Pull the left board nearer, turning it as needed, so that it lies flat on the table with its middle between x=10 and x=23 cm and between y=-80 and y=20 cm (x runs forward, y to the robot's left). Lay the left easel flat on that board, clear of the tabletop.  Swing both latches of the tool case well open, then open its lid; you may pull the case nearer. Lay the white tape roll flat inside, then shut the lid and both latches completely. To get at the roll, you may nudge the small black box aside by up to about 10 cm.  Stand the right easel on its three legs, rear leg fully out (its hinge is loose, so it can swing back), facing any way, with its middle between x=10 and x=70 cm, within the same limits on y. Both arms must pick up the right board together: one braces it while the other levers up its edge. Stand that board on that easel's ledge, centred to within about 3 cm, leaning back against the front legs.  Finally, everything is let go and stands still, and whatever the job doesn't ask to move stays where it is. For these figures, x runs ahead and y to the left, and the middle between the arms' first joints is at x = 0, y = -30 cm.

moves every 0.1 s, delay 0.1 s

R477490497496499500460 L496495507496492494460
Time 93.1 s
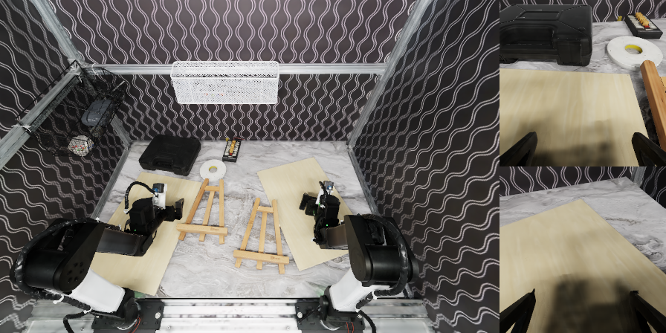C551 R566687365515548587598507479094 L418685363514544589599499485094

R453480493493498500460 L492490514492485489460
R435469491491498500470 L488483521490478484460
R434463491490501500490 L487478523490474481479
R442476486486505500494 L486482520487473480487
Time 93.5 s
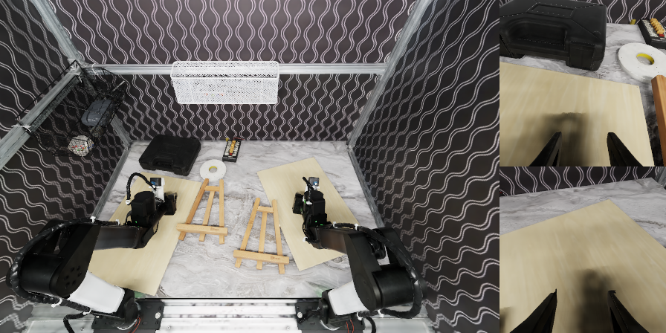C551 R548679365507551586599507488048 L416682368507549587599489498041

R446489480483506498500 L484489516484472480500
R446499477482506497500 L483492514483472480500
R445501478483507496500 L482494514483471480500
R443507480485507496500 L482501513482471480500
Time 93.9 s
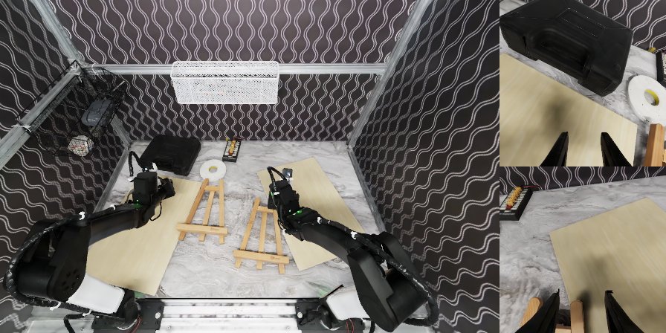C551 R523671362502561580599508491045 L413675377497557582593471524034

R443510481486507496500 L481508513481471480500
R444513481488507496500 L478512513481470480500
R443512483489506496500 L477511514481470480500
R442512485490506496500 L478511516482470480500
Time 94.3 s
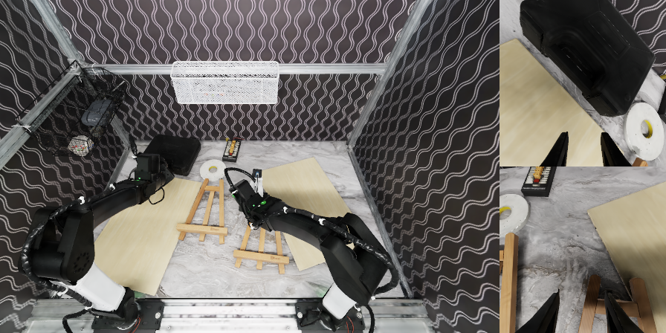C551 R498674358502571571599506492045 L410673385490569571576459551034

R442512485491505496500 L478512517482471480500
R442512485491505496500 L479515516482471480500
R442512485491504495500 L481518516481472479500
R441512485491504495500 L482519515481472479500
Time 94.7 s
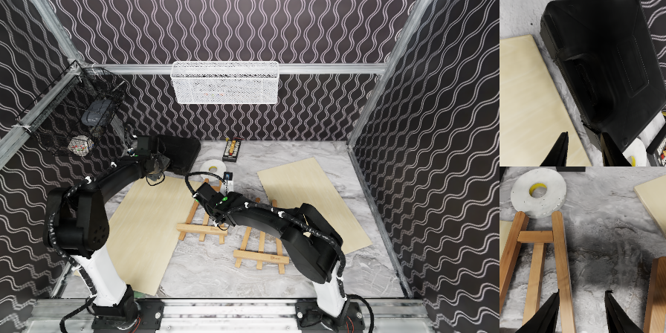C551 R473677355500577564600506492045 L404674396486580559550454574034

R441513484491503494500 L484519514481473479500
R468511485493503494500 L489517502484480484500
R494510486494503493500 L495514490487488490500
R515508489495503492500 L500512482489493494500
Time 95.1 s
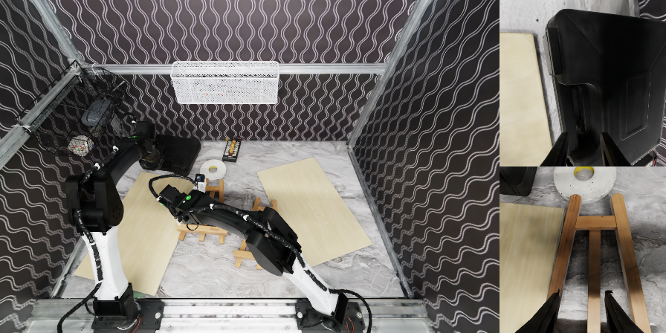C551 R451679352500581559599506492045 L399676405489588547523457587034

R513504496497503494500 L501507487493496497500
R509502499499502496500 L500504493496498498500
R507501500499502497500 L500502496497499499500
R505501501 L500502497
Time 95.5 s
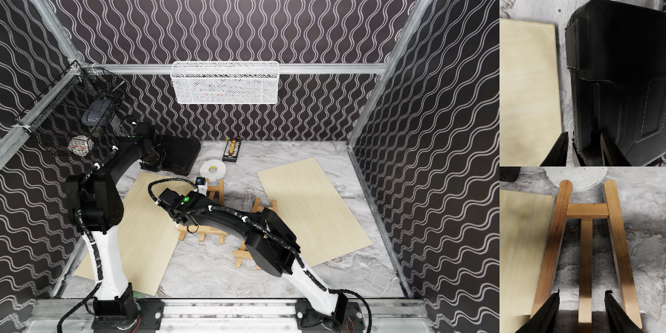C551 R453680350504582556600502491045 L399678402490591541519461590034

R504501502 L499502499
R503502502 L499503499
R502502502 L499503499
R501502501
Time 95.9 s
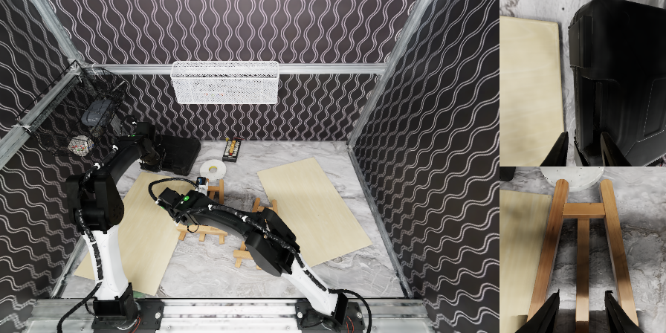C551 R454680350505583556599501490045 L399678401490591539518463591034

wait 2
R500498501
R500498501
R500498501
R500498501
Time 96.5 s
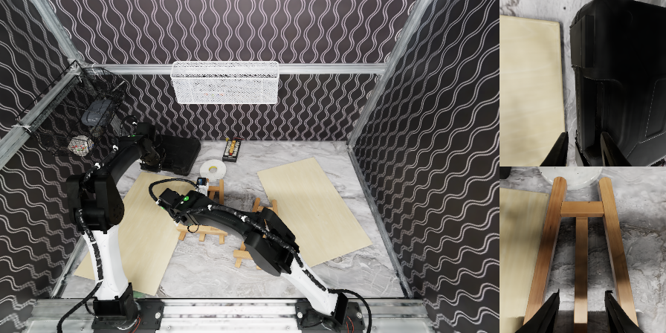C551 R455681350506583556599500490045 L399679401490592539518463591034

hold
R499511506 L499511506
R499524510501501501500 L498522512
R500532512 L498527514
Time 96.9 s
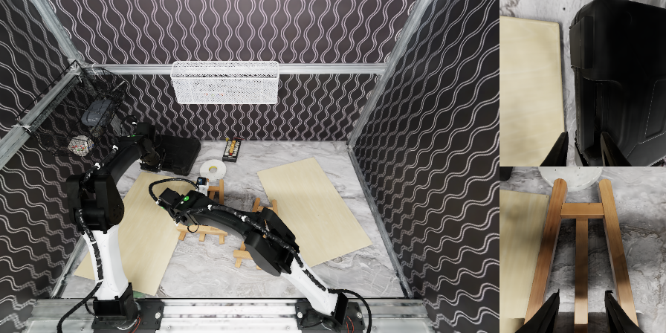C551 R454681351506582556599501489045 L399679401490591539518463591034

R502538511 L498527513
R501533508 L498519513
R498525507 L498514513
R498521505 L499512509
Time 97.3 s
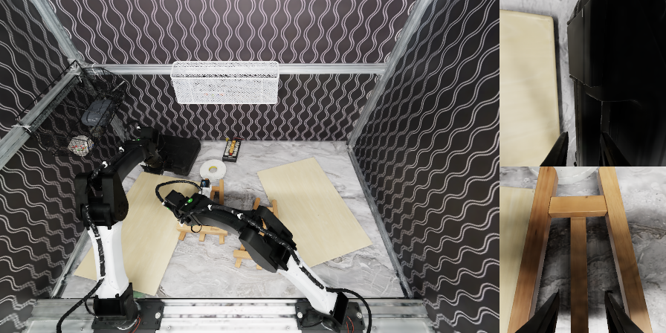C551 R455690354507582556599501487045 L398688404490592538518464592034

R498521504 L500506506
R500519502 L500499505
R501515501499498498500 L500497505
R501511499499498498500 L500497504502500500479
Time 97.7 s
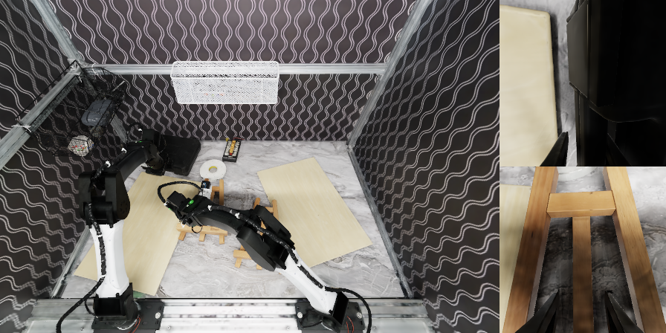C551 R454694356506582557599502487045 L398691405490592538517464592034

R501508498499498498500 L500498503501500500479
R502508498498498498500 L500499502501500500488
R502508498498498498500 L500499502500500500489
R502508498498498498500 L500499502500500500489
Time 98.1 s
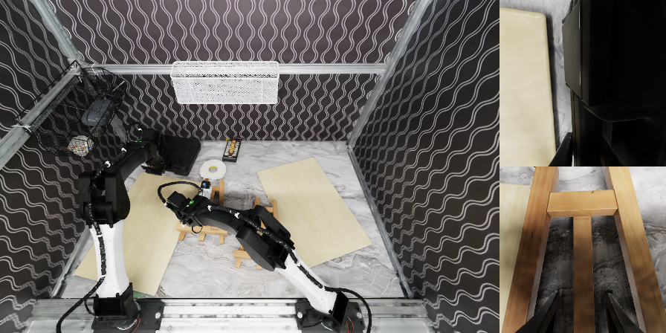C551 R454694356506582557599502487045 L398690406490592539518463591024

R502507498
R501504499
R501504499
R501504498
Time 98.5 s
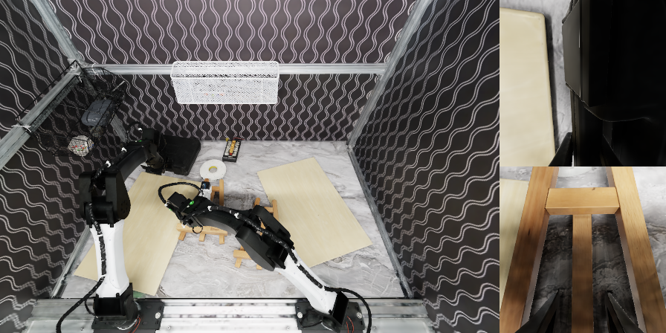C551 R455695356506582557599501488045 L398690406490592538518464591024

R501504498
R501504498499500500462
R501504498499500500462
R501502497498500499481
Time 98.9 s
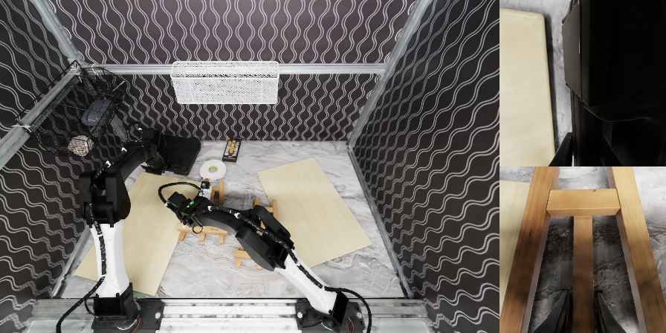C551 R454695356506581558599501489022 L398690406490592538518464591024

R502502497498500499489
R502502497498500499489
R502502497498500499489
R502502497
R502502496
R501502497
R501502497
R501501497
R501501497
R500501497
R501501497
R501501498
R501501498
R501501498
R501501498
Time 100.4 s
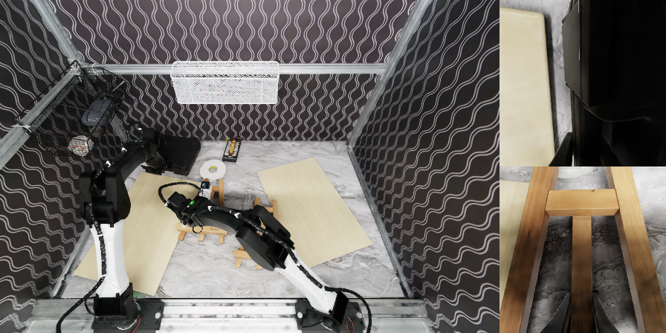C551 R454695356506581558599501489019 L398690406490592538518464591024

hold
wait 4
R502496499 L502500501499496500490
R503491498499500499490 L503502502497493500490
R504486498 L505503500494489500490
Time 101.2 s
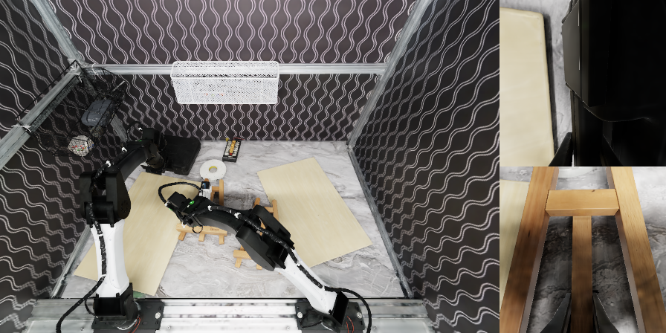C551 R455695356506582557599501489019 L398690407490592538517464592024

R504481499 L504505495491487501490
R503475500500500499490 L509502508495487501490
R503470500500500499490 L513498522498488501490
R502461502 L510498516499491501490
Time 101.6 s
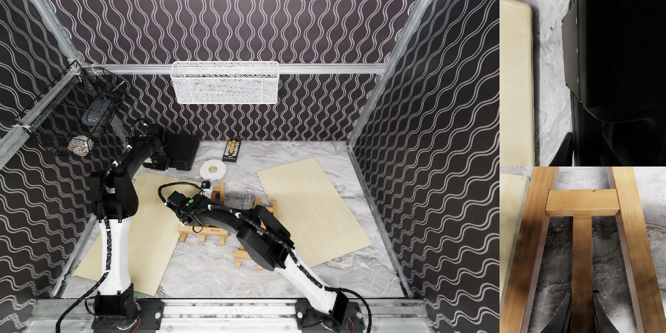C551 R456694354509584553599496489019 L399690412487593535508466594024

R499454507504500502490 L506499506499495501490
R495444510506500504490 L503500493498497500490
R492435514509500506490 L503499493498498500490
R482425520513499511490 L503499493498498500514
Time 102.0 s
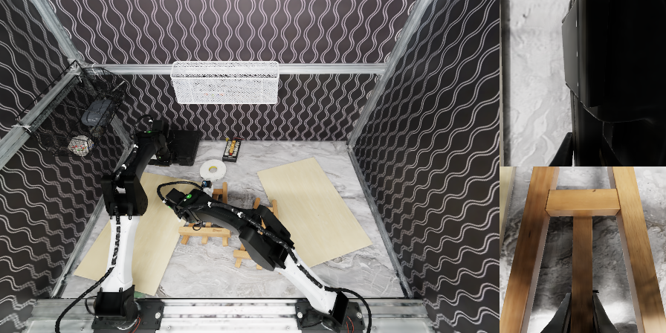C551 R459689351514587547599490490019 L401690416485592535504465594024

R474420523516497516490 L503499494498498500513
R495428516515494514490 L502499493498499501509
R518438507514491511490 L502499493
R543447498512489508490 L503488486496500502500
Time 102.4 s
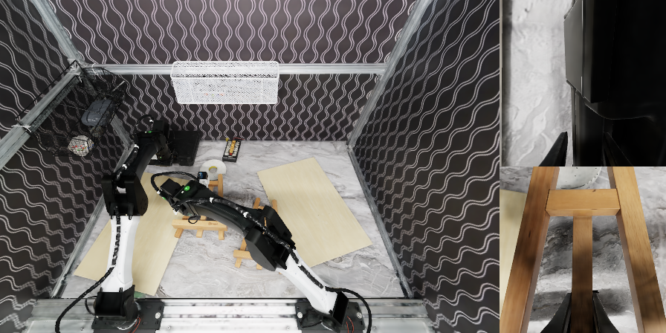C551 R458679351509587549600494493019 L401691416485593535501465594035

R548446501514488511490 L503471481496500501500
R543448506516488515490 L505453490503504502500
R539454506516487515490 L507440502509508503500
R537461505516485514490 L504451501510515506500
